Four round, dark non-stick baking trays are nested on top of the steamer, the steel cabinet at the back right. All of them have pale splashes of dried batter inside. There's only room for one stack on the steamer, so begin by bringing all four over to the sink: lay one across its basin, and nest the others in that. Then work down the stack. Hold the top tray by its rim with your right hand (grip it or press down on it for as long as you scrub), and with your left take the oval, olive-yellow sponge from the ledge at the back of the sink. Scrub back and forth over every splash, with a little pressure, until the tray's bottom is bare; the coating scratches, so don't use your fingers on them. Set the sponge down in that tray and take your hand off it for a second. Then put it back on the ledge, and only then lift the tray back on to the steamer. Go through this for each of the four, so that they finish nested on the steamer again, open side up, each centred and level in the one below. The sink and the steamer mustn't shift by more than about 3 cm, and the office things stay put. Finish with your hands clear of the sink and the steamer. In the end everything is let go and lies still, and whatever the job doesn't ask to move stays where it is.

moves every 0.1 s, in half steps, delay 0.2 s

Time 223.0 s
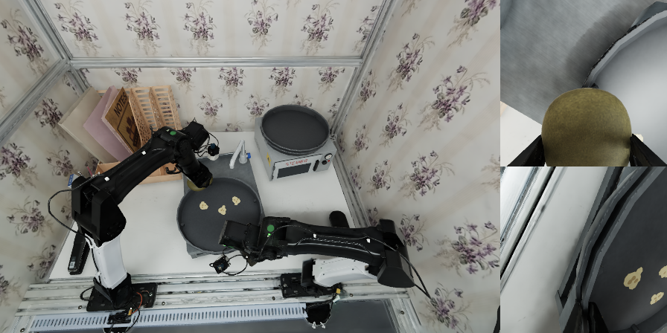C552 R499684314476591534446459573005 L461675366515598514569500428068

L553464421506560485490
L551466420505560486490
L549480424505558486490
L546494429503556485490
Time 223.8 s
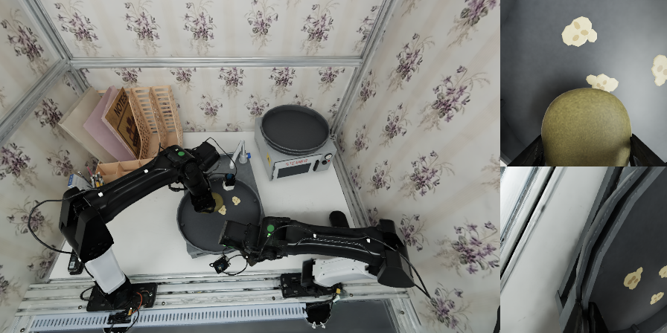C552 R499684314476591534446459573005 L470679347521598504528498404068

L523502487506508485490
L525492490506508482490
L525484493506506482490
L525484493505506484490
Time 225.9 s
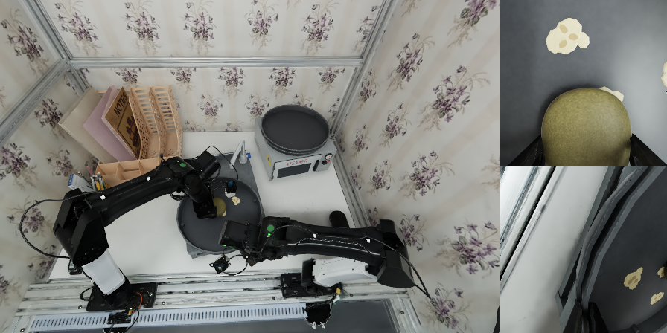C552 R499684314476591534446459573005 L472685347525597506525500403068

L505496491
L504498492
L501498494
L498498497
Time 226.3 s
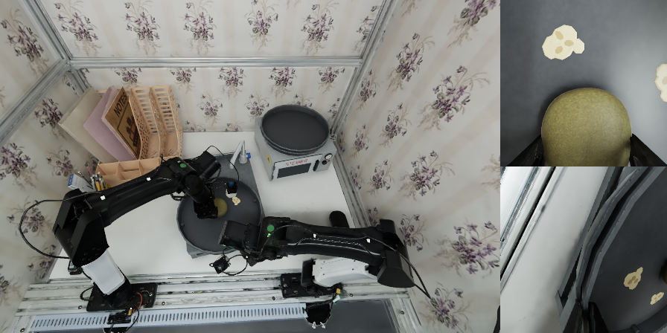C552 R499684314476591534446459573005 L473685346527596505524499403068

L496498498
L493498501
L494498502
L492498503
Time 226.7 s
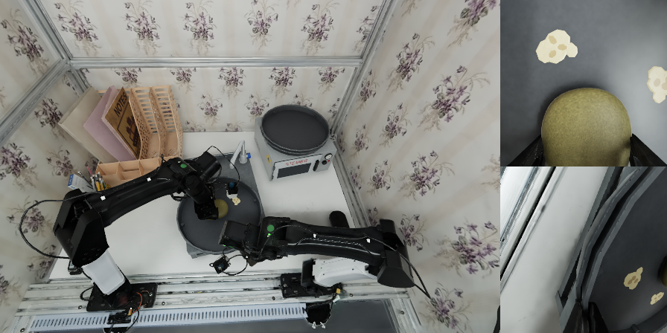C552 R499684314476591534446459573005 L473685345528596504523497403068

L495498504
L495498504
L467500513
L439504522502500506490
L444508519
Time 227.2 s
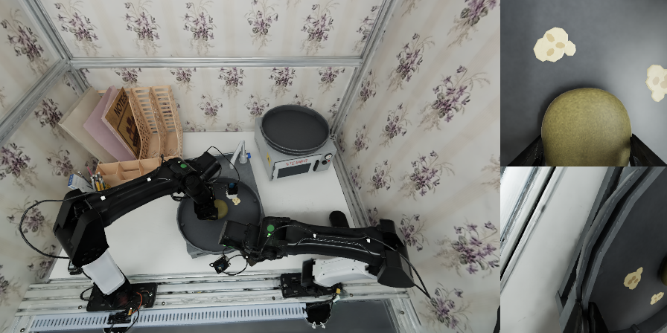C552 R499684314476591534446459573005 L473685345528596503522497403068

L429512520502500506490
L428514518502502506490
L469514506500502497490
L515516496498500491490
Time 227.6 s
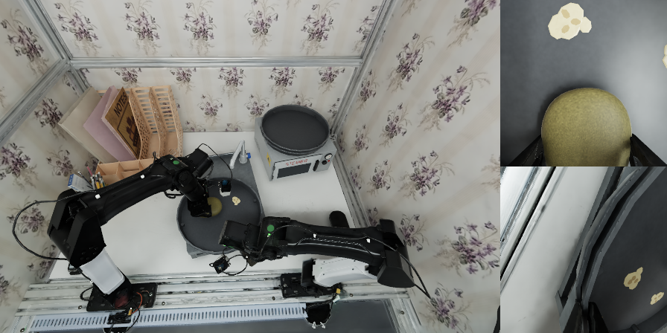C552 R499684314476591534446459573005 L465685348529596503522496403068

L550516486496502488490
L576516484497500490490
L597516478495500491490
L586518484494498492490
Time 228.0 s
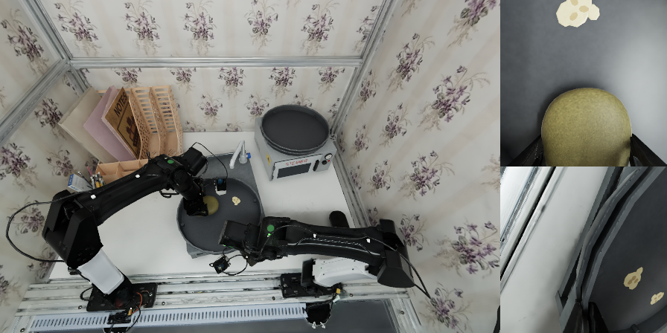C552 R499684314476591534446459573005 L469685347531595504520497402068

L526518508498494501490
L468518527500492510490
L447516533502492516490
L424516542502494516490
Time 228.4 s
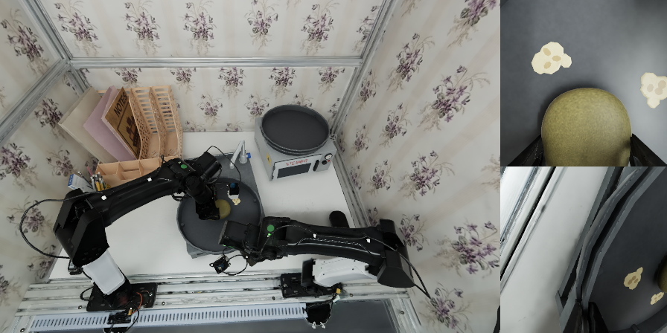C552 R499684314476591534446459573005 L475685345533595503519496402068

L406516545501494514490
L417516537503496513490
L460518501498498507490
L507520464494500499490
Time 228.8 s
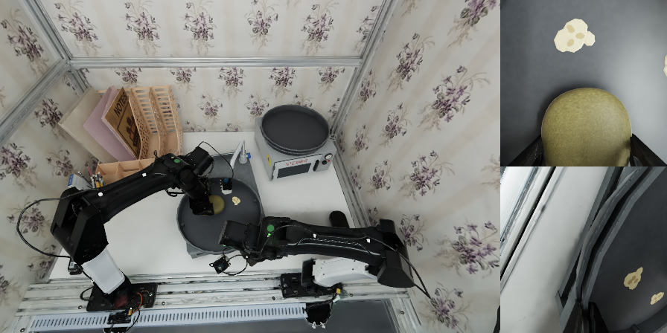C552 R499684314476591534446459573005 L467685351532595503522496402068

L529518447491500495490
L547518433489500496490
L559520423488498497490
L550520434487496500490
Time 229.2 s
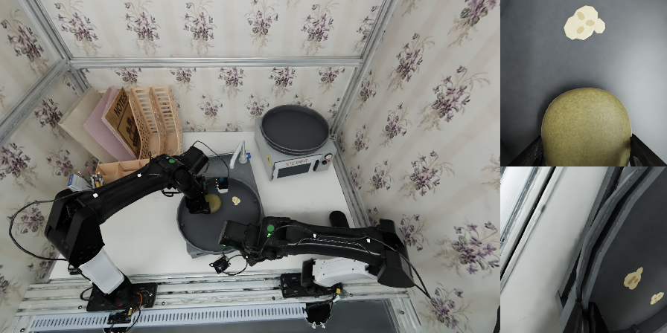C552 R499684314476591534446459573005 L470685347533594504520498402068

L553520438490494500490
L558520445490492500490
L570520443493492501490
L555520457493492501490
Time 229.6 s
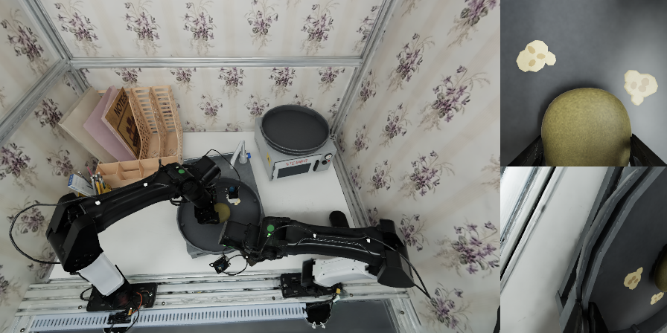C552 R499684314476591534446459573005 L478685339534594503519496402068

L559518459493490501490
L566518464493490501490
L570518463494490499490
L525520490499492508490
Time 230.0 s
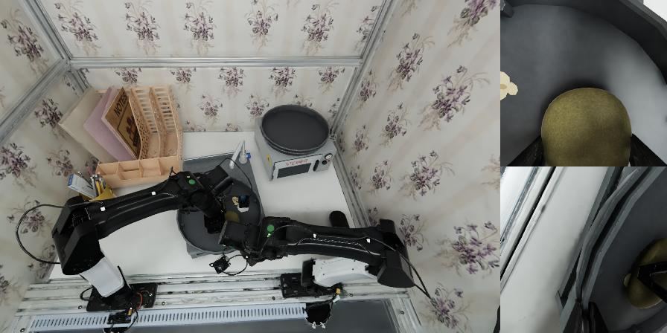C552 R499684314476591534446459573005 L488684331534594502519496402068

L475524520506492518490
L459524529506492518490
L441524535504492518490
L425526543501494514490
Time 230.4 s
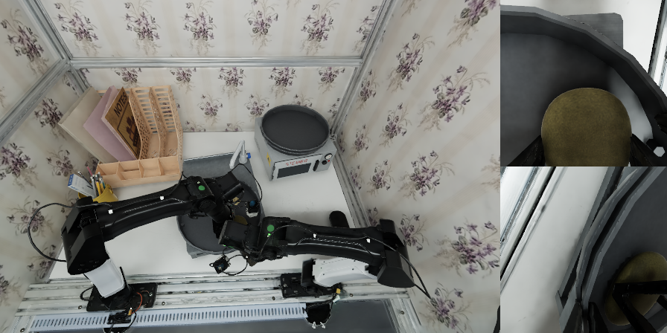C552 R499684314476591534446459573005 L490685330532595503519497402068

L454524516496494505490
L489522483490496497490
L505522474490498497490
L522520463492498499490
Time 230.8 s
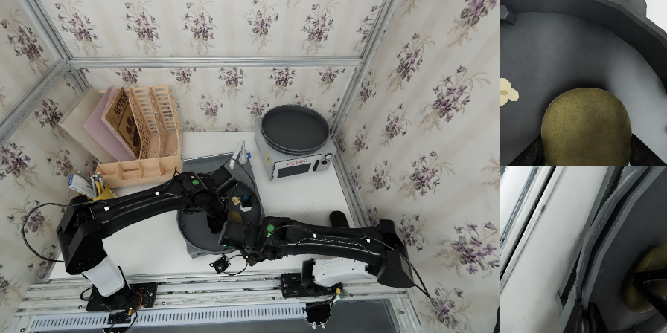C552 R499684314476591534446459573005 L486685334533594504521497402068

L541518448491498502490
L529518472496498505490
L510520500500498510490
L489522534504494512490
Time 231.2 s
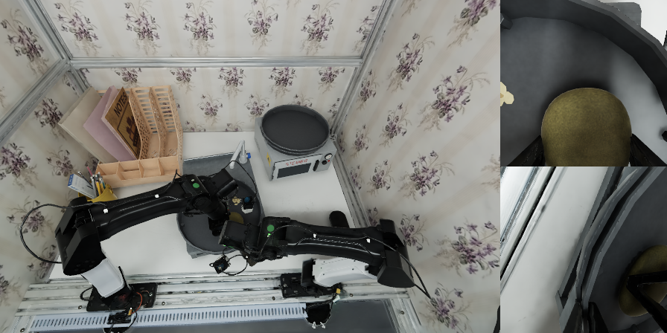C552 R499684314476591534446459573005 L490685329533594503519497402068

L482520542507494512490
L480520549507494509490
L476522551507494509490
L476524551507494509490
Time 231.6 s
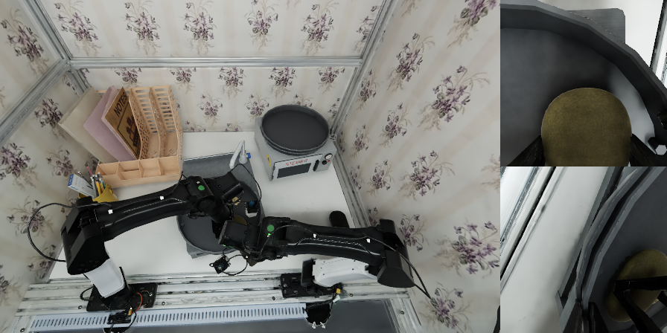C552 R499684314476591534446459573005 L490685330532595503519497402068

L478524547506494508490
L480524543505496509490
L480524543505496509490
L480524543505496509490
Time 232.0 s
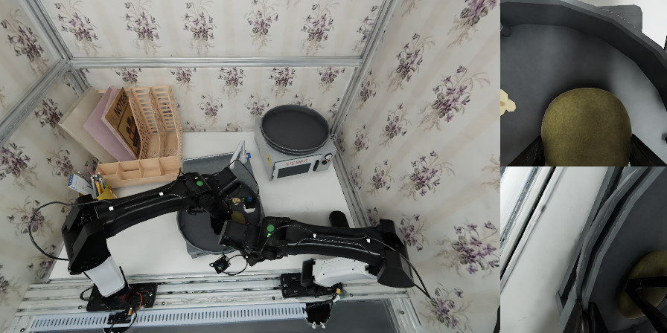C552 R499684314476591534446459573005 L488685334532595504519497402068

L481524538505494509490
L483524533505494509490
L484524528505494509490
L485524527505494509490
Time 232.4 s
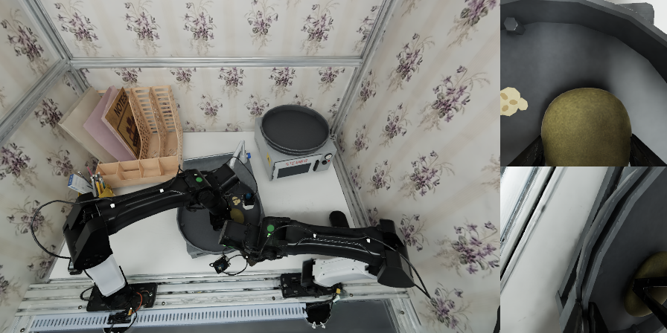C552 R499684314476591534446459573005 L487685336532595504519498402068

L485524527503494508490
L500500500500500500490
L500500500
hold
hold
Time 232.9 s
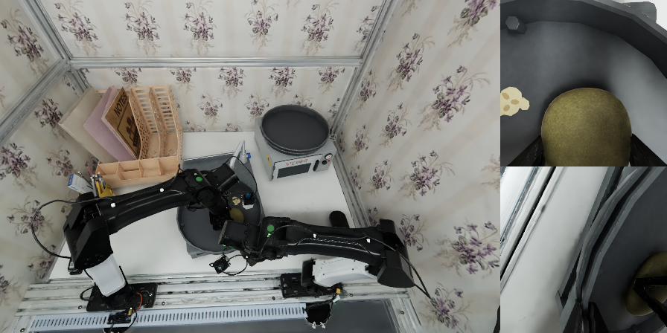C552 R499684314476591534446459573005 L487685336532595504519498402068

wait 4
L506502531504486505490
L512502561508474507490
L514504567508472507490
L515508582507462502490
L513508589504458502490
L511508580503462500490
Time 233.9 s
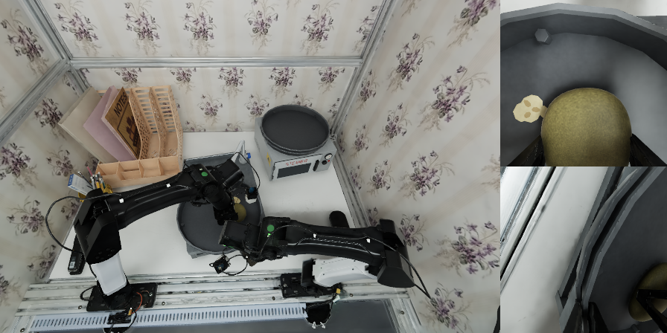C552 R499684314476591534446459573005 L490685343529595508527500404068

L509510574503464500490
L505512562501466502490
L489514521495474504490
L471516482488480507490
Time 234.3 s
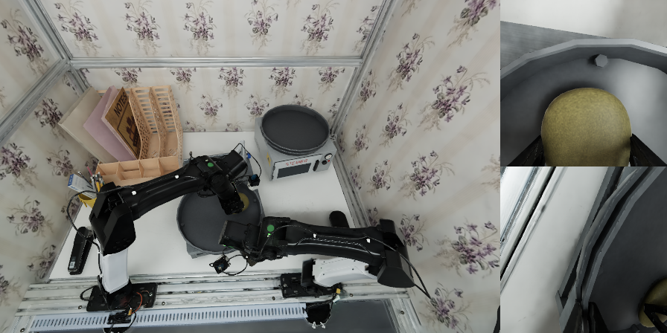C552 R499684314476591534446459573005 L492685353528595513541500409068

L458516452485486509490
L449516428485490509490
L442516409486492508490
L447516415486494508490
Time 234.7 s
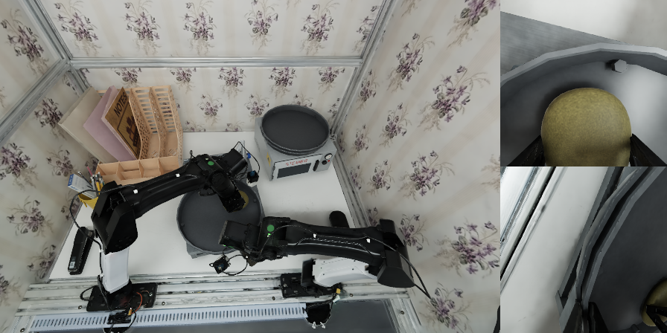C552 R499684314476591534446459573005 L490685353527595514547500412068

L482514461494496505490
L519512508502496499490
L535512531506496495490
L553510552505498494490
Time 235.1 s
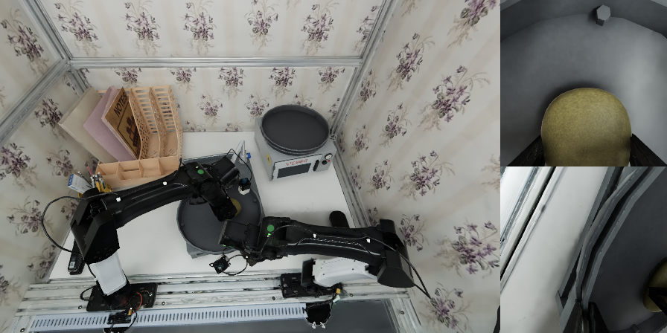C552 R499684314476591534446459573005 L485685346525596513548499412068

L567510570505498494490
L559510560504498495490
L509514518497504502490
L458514482490512510490
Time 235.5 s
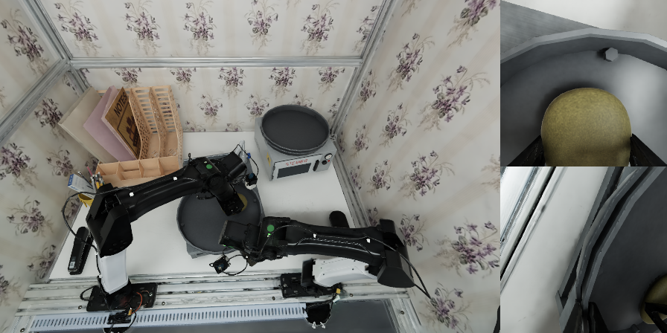C552 R499684314476591534446459573005 L494685353527595515548500412068

L436516466487516515490
L415516452487518515490
L398516440488520514490
L409516442487516513490
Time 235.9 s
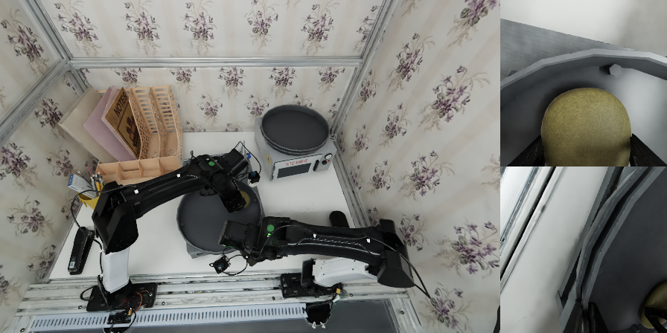C552 R499684314476591534446459573005 L490685353528595513543500410068

L455514474495520504490
L505512509502524493490
L528514526504528492490
L541512539502528493490
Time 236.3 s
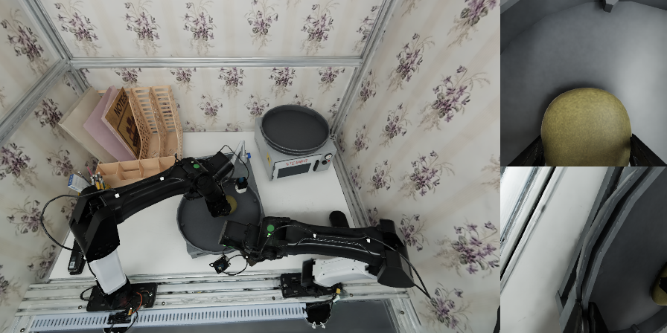C552 R499684314476591534446459573005 L481685349526596510533501406068

L523512510496520498490
L496514472490514503490
L471514436483508508490
L455512413483506508490
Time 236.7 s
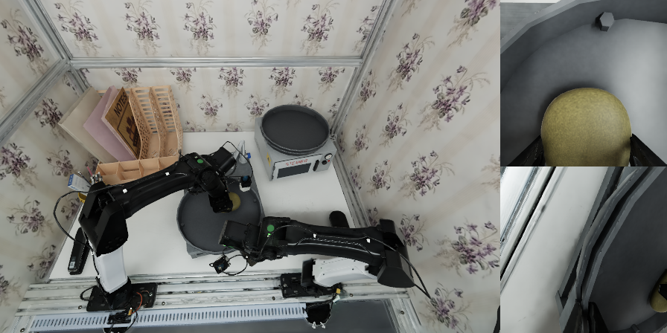C552 R499684314476591534446459573005 L484685352528596509526501403068

L443512395483504508490
L445514401483502508490
L496514432490502500490
L542514470497500490490
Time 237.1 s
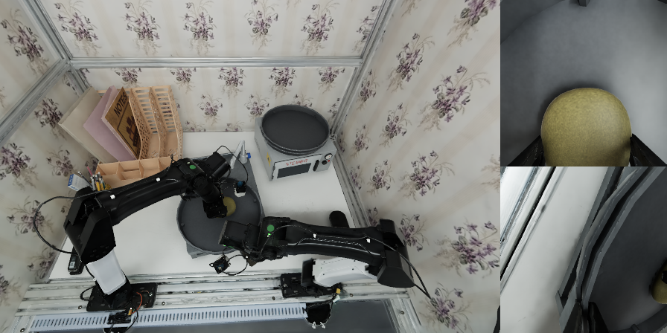C552 R499684314476591534446459573005 L478685344528596508524501403068

L546514482497498490490
L563514489495498491490
L574514501494498492490
L539514518497498500490
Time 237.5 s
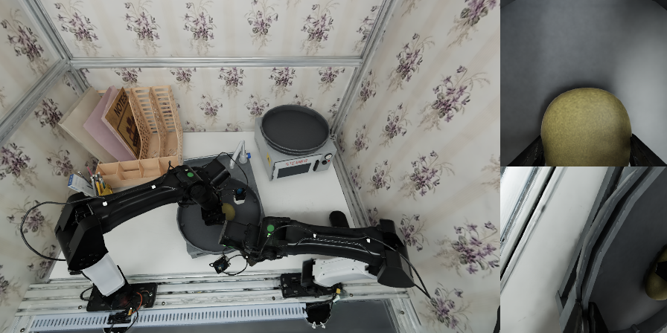C552 R499684314477591534446459573005 L480685341529595508523501403068

L501514527498498507490
L464514528499498511490
L458512530499498511490
L449514532499498511490
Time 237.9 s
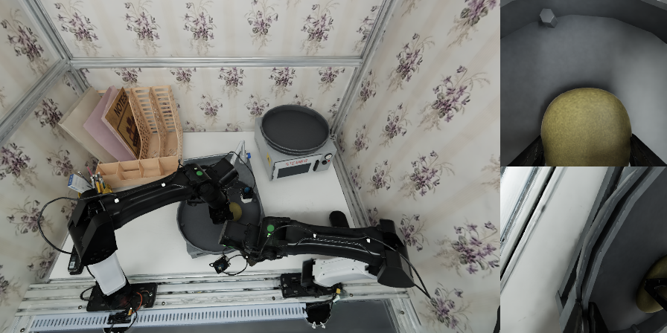C552 R499684314477591534446459573005 L484685343529595507522500403068

L451514525499498511490
L456516519497500510490
L461516515497500510490
L461516512496500508490
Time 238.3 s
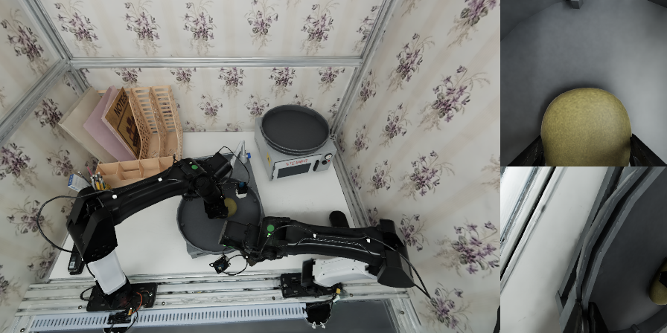C552 R499684314477591534446459573005 L480685348528596508523501403068

L463516511498500507490
L463516508498498507490
L463516508496498508490
L464516505496498508490
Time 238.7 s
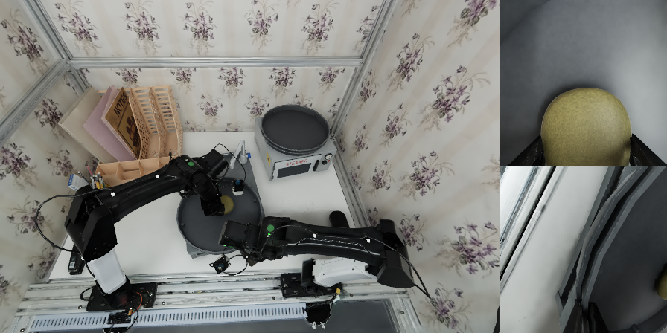C552 R499684314477591534446459573005 L477685350528596507522501402068

L467514503498498507490
L472514499497498510490
L475514497497498510490
L475514497497496510490
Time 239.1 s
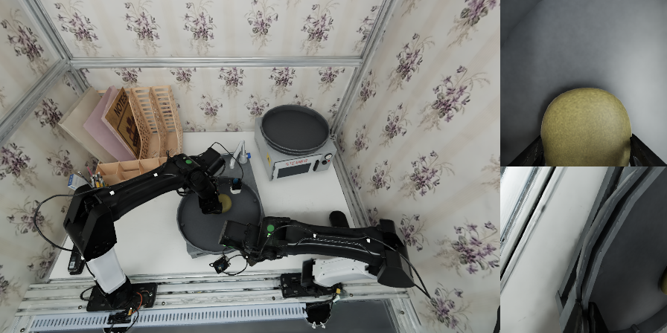C552 R499684314477591534446459573005 L476685351528596507522501402068

L500500500500500500490
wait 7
L500500500500500500520
L500500500500500500520
L500500500500500500518
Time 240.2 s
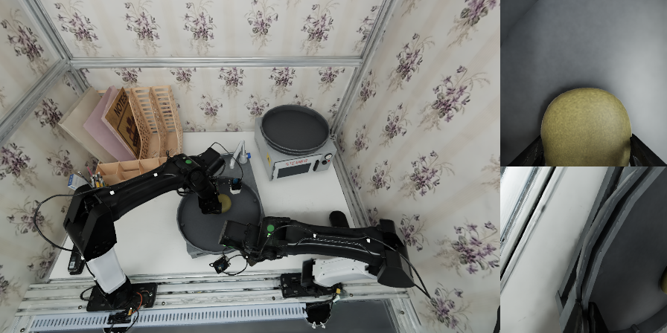C552 R499684314477591534446459573005 L476685351528596507522501402069

L506498501
L507498502
L507498502
L500478500
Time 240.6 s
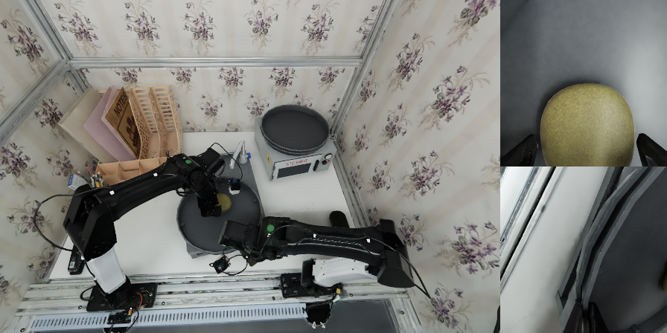C552 R499684314477591534446459573005 L475686351526596507522502402086

L496458498498500497500
L485424497494500495500
L481390495494502492500
L485412491494502492500
L490448480494504495500
L495478474493504498500
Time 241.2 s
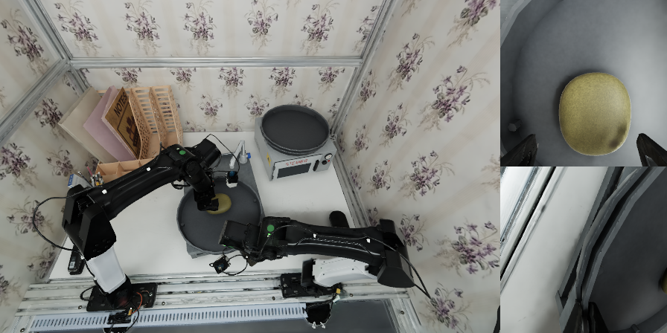C552 R499684314477591534446459573005 L472674353527596507523500403086

L500480480496504498500
L503480488
L505478491501502494500
L508478494502502493500
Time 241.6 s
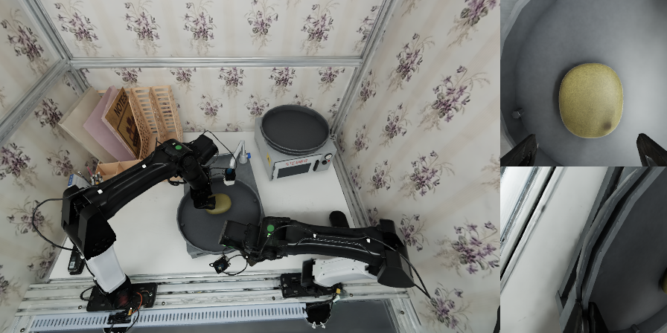C552 R499684314477591534446459573005 L470674351525597503523497403086

L508478497502502493500
L506480498504502495500
L504486499
L502494499
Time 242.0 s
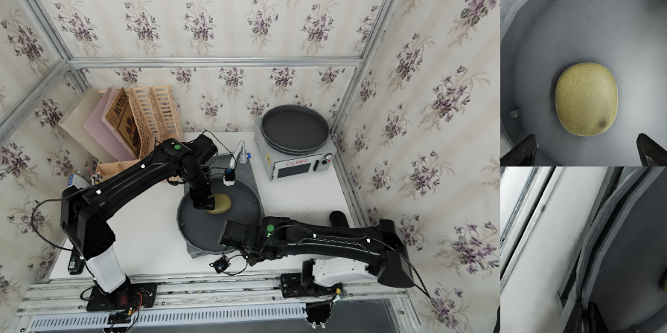C552 R499684314477591534446459573005 L471672350527596503522497403086

hold
hold
hold
hold
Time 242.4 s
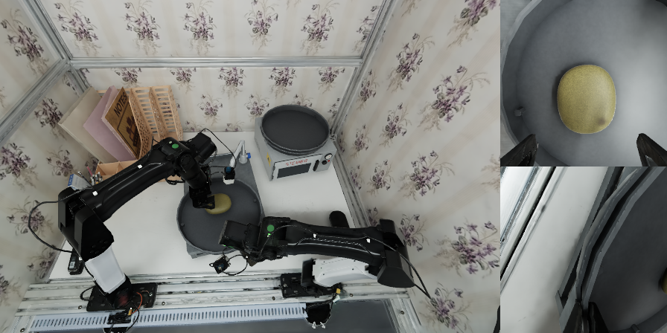C552 R499684314477591534446459573005 L471671350528596504522497402086

hold
hold
hold
hold
hold
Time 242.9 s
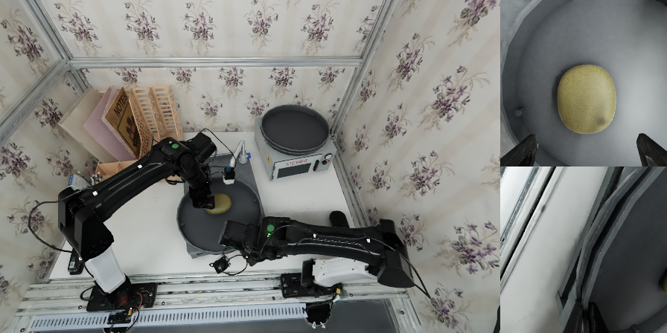C552 R499684314477591534446459573005 L471671350528596504522497402086

hold
hold
hold
hold
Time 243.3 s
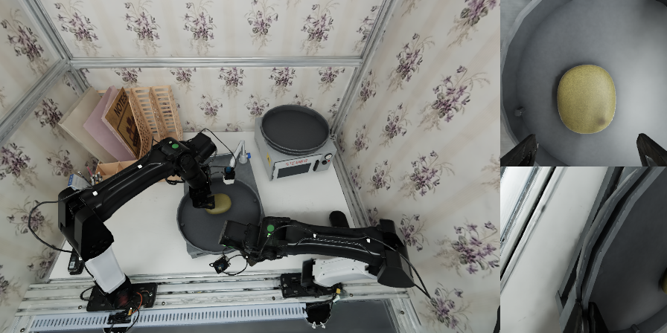C552 R499684314477591534446459573005 L471671350528596504522497402086

hold
L507518502
L514532502500496500500
L518548504
L520558502
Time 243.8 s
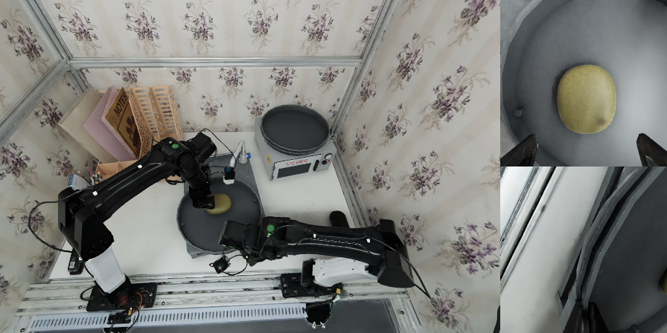C552 R499684314477591533446459573005 L472672350528596504522498402086

L519554505500494500500
L517548509501492502500
L513546510500492503500
L510544510500494503500
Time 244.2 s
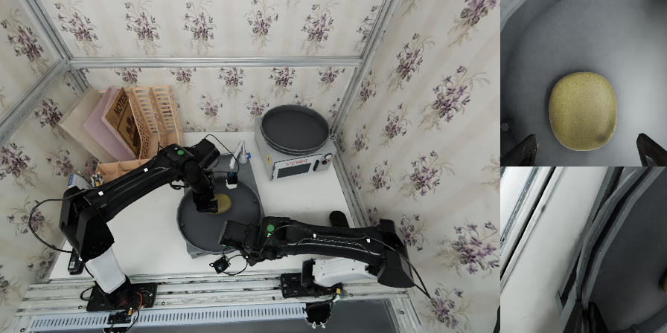C552 R499684314477591533446459573005 L474677350529596504522498402086

L505540509498494504500
L503540508498494504500
L505540506498494504500
L505544506496494505500
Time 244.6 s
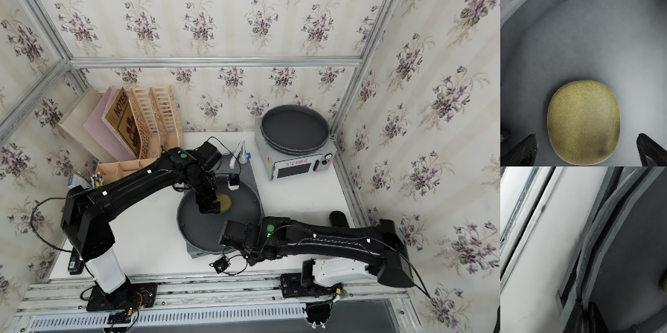C552 R499684314477591533446459573005 L475679350530595505522498402086

L504546505496496505500
L504540505496496505500
L500536503496496505500
L500530503498496504500
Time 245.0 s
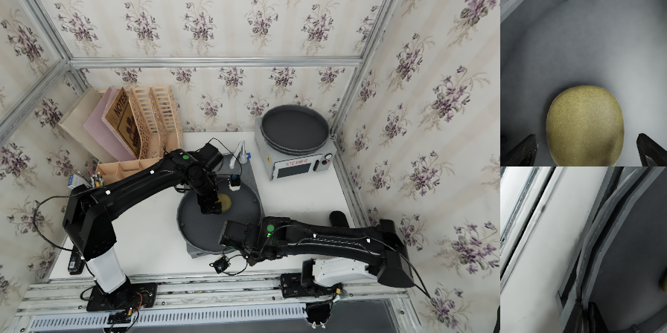C552 R499684314477591533446459573005 L476682351530595505522498403086

L500528503496496505500
L498528501496496505500
L498526501496496505500
L498524501498496504500
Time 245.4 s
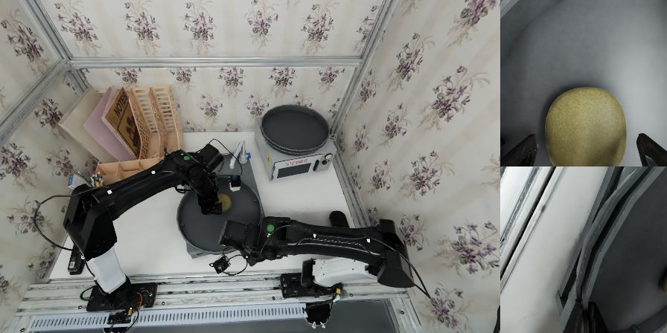C552 R499684314477591533446459573005 L476683351530595505522498403086

L498516501
L498508501
hold
hold
